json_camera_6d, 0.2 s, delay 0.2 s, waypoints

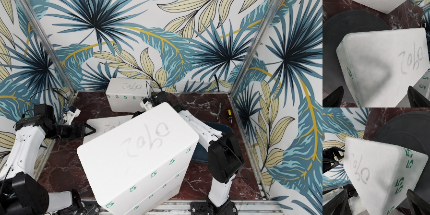R -115 86 791, -81 33 49, 57 24 78, 94. L -343 117 763, 56 16 81, 82 -28 -51, 93. Camera 877, 2 -63 -78
{"right": {"position": [-0.115, 0.086, 0.791], "rotation": [-0.141, -0.912, 0.385, 0.574, 0.241, 0.782], "gripper": 0.094}, "left": {"position": [-0.343, 0.117, 0.763], "rotation": [-0.141, -0.947, 0.289, 0.817, -0.276, -0.506], "gripper": 0.093}}

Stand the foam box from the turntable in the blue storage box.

{"right": {"position": [-0.116, 0.090, 0.795], "rotation": [-0.144, -0.906, 0.397, 0.578, 0.249, 0.777], "gripper": 0.094}, "left": {"position": [-0.343, 0.118, 0.765], "rotation": [-0.151, -0.938, 0.311, 0.810, -0.298, -0.506], "gripper": 0.094}}
